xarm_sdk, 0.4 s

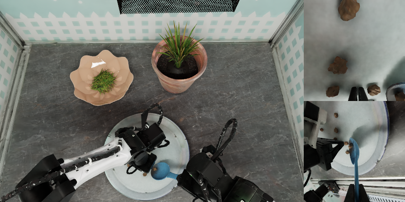R 138 -118 146, 23 46 -86, -43 -74 -52, 4. L 204 5 20, -8 -11 -99, -50 -86 14, 0. Camera 58 -34 916, 40 1 -91, 0 -100 -1
right.set_servo_cartesian([137.7, -117.7, 146.4, -149.0, 1.6, -29.5])
right.set_gripper_position(40)
left.set_servo_cartesian([204.0, 4.8, 19.6, 172.1, 0.5, -30.3])
left.set_gripper_position(0)

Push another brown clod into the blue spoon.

right.set_servo_cartesian([135.5, -120.1, 131.0, -149.0, 1.6, -29.5])
right.set_gripper_position(0)
left.set_servo_cartesian([207.9, 5.1, 18.4, 172.6, 0.3, -30.3])
